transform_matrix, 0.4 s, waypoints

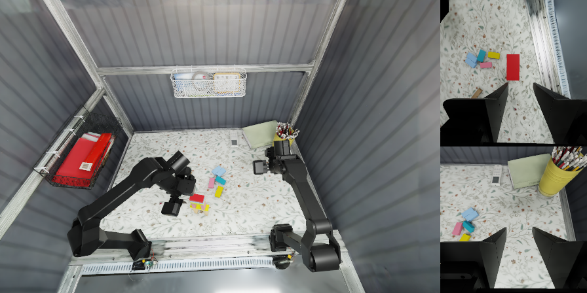R 297 -295 207, 57 2 -82, 3 -100 0, 45. L 151 87 233, 1 -29 -96, -97 21 -7, 44. Camera -129 -53 892, 63 -1 -78, -4 -100 -2
right matrix: 0.820 0.034 0.572 0.297 0.029 -0.999 0.017 -0.295 0.572 0.002 -0.820 0.207; gripper: 0.045
left matrix: -0.224 -0.975 0.007 0.151 -0.932 0.212 -0.292 0.087 0.283 -0.072 -0.956 0.233; gripper: 0.044

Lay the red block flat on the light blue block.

right matrix: 0.821 0.034 0.570 0.297 0.029 -0.999 0.018 -0.294 0.571 0.002 -0.821 0.207; gripper: 0.044
left matrix: -0.232 -0.959 0.163 0.113 -0.888 0.140 -0.438 0.144 0.398 -0.246 -0.884 0.277; gripper: 0.045
